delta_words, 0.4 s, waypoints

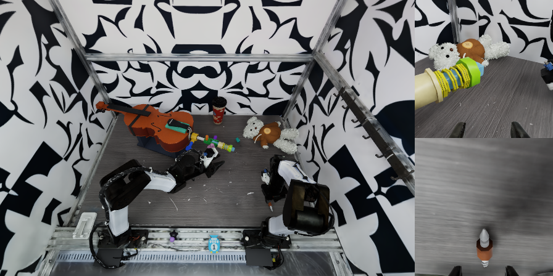R 311 854 295, 4 97 -25, 99 0 15, 32. L 70 741 447, 86 12 50, 50 1 -87, 35. Camera 897, 1 79 61, 100 -1 0

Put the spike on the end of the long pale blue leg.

R right 2 down 32 near 7 ccw 1 close 1 L right 0 tipaway 0 open 1
